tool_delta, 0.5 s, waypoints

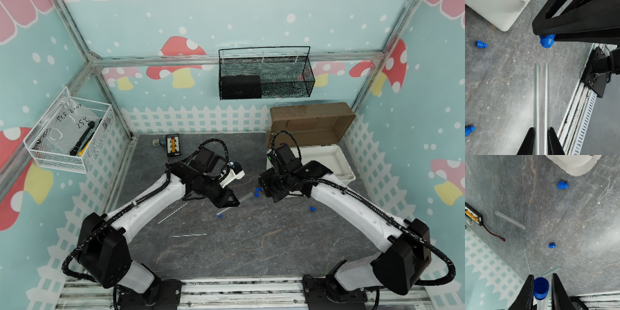R 97 684 395, -41 85 32, 46 50 -74, 14. L 4 691 344, 69 72 -6, 46 -51 -72, 13. Camera 884, 0 78 62, 100 1 0

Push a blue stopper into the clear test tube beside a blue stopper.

R492502507498501502486 L500500500500500500487
